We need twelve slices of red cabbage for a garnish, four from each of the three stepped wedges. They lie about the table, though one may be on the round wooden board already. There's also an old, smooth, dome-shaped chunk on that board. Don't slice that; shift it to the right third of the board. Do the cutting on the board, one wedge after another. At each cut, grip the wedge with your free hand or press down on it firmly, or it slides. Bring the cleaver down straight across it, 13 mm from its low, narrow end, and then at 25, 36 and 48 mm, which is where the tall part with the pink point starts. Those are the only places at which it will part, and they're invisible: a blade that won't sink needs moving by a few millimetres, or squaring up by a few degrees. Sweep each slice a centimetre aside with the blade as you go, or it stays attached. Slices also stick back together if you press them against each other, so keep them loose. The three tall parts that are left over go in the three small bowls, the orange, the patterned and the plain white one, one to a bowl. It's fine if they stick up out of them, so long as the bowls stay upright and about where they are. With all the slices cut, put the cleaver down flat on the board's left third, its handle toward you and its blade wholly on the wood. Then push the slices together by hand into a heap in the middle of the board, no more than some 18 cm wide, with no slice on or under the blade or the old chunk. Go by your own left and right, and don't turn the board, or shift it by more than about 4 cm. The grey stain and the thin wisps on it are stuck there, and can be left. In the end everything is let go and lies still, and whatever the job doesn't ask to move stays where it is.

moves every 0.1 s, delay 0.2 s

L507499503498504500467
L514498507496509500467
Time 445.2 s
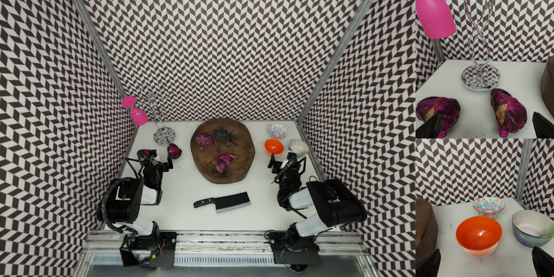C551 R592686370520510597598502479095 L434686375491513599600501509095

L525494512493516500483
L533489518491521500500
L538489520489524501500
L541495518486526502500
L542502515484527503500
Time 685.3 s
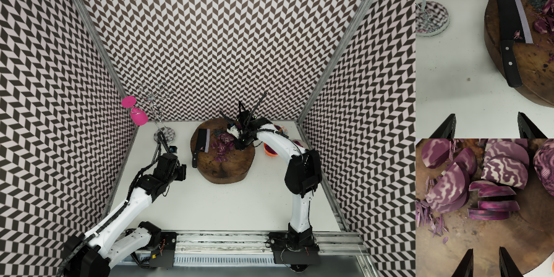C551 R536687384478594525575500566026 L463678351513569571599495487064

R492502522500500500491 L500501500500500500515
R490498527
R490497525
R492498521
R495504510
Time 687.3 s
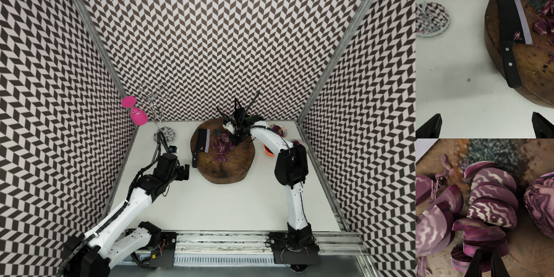C551 R532692396476593528575500567010 L463678352513569571599495487093

R515506481496500497500
R514505483496500497500
R510499486496500497500
R508493487497500497500
R507491489497500498500
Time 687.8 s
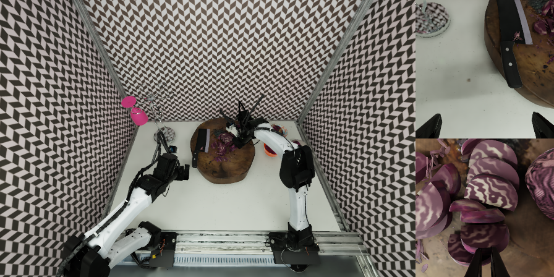C551 R536693392476593527575500566010 L463678352513569571599495487093

R505487489
R503483491
R501480493
R499476495
R498472497504500500500
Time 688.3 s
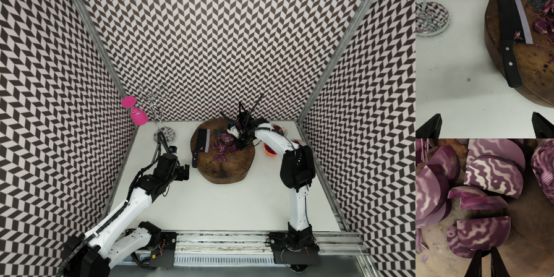C551 R538694389479595521575502566010 L463678352513569571599495487093

R498469498505500501500
R499470500505500501500
R499471501505500501500
R499472501505500501500
R499474501505500501500
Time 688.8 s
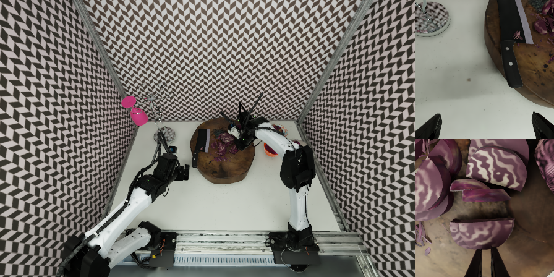C551 R538693388479596519575503566010 L463678352513569571599495487093

R499476501505500501500
R499476501505500501500
R499477502505500501500
R499483501504500501500
R499492500
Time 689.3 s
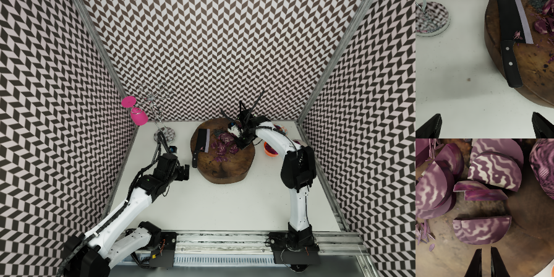C551 R538690388479595521575502566010 L463678352513569571599495487093

R499502499
R499506499
R499506499
R499506499
R499506500
R499506500
R500505500
R500505500
R500505500
R500505500
R500505500
R500505500
R500504500
R500503500
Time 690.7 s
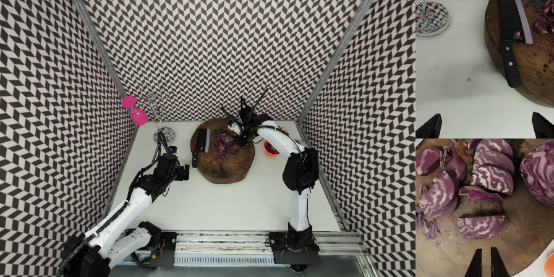C551 R538685388478594525575500566010 L463678352513569571599495487093

hold
hold
hold
R508499491500500500540
R516498482500500500540
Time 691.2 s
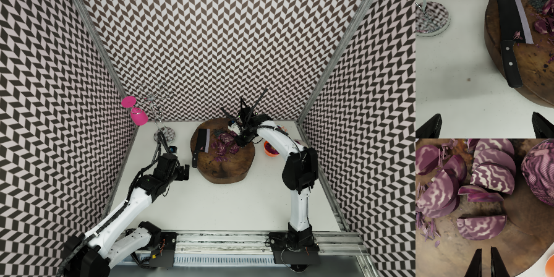C551 R538686388478595524575500566010 L463678352513569571599495487093

R526494473501500500540
R530479471504500502540
R528469478508500503537
R528469479508500504517
R528477476507499504500
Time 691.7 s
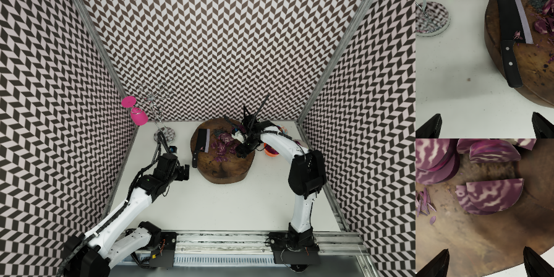C551 R545691377482597517575502566084 L463678352513569571599495487093

R526483474505499503500
R527484473504499503500
R527481473505499503500
R525482474504499503500
R525483474504499502500
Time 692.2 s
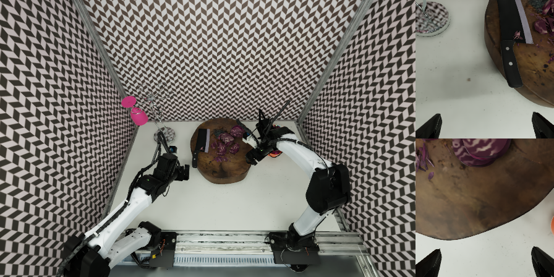C551 R556686367481596521576501566093 L463678352513569571599495487093

R522485475503498502500
R520489475502498502500
R517489477501498502500
R511490483501498502500
R509491485
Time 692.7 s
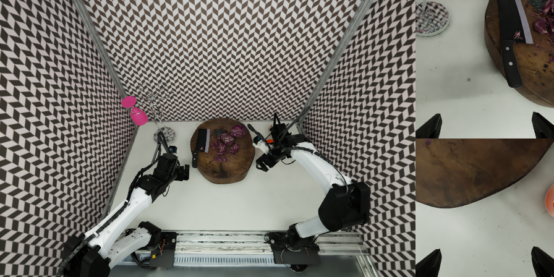C551 R566683358480595523576500565093 L463678352513569571599495487093

R508492486
R508492485
R507492487
R507492487
R507492488
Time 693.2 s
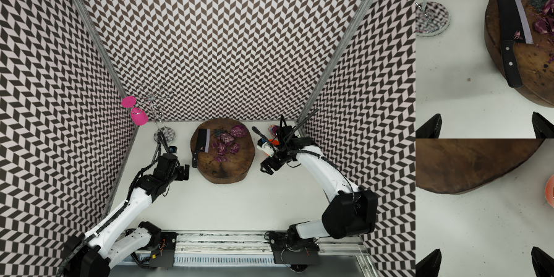C551 R569682354480595523575500566093 L463678352513569571599495487093

R507492487
R504492490
R502493491
R501494493
R501494494
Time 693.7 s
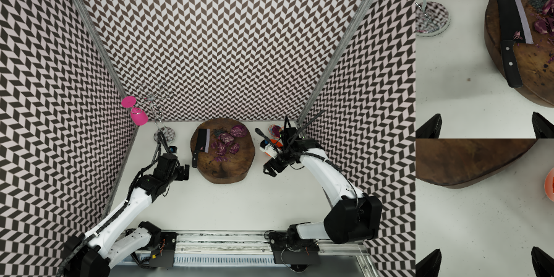C551 R572682351480595523575500566093 L463678352513569571599495487093

R501493494
R501493495
R500494495
R500497497
hold
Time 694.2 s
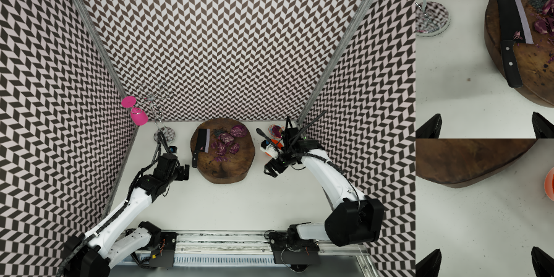C551 R572681350479595524575500566093 L463678352513569571599495487093

hold
hold
hold
hold
hold
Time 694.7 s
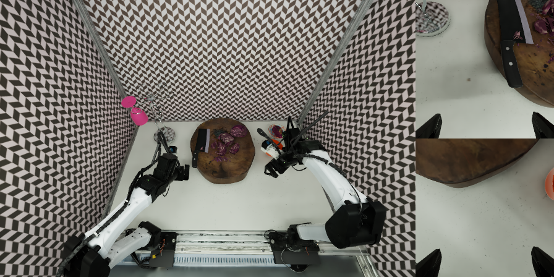C551 R572680350478595524575501567093 L463678352513569571599495487093

hold
hold
hold
hold
hold
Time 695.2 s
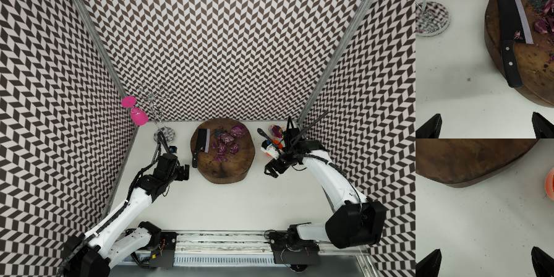C551 R572680350478595524575501567093 L463678352513569571599495487093

hold
hold
hold
hold
hold
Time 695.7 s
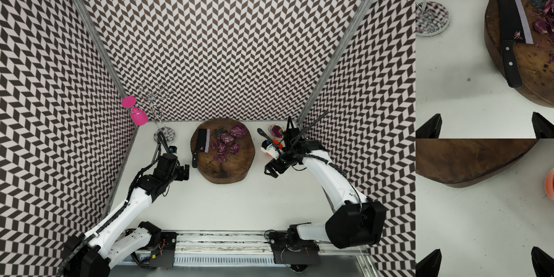C551 R572680350478595524575501567093 L463678352513569571599495487093

done
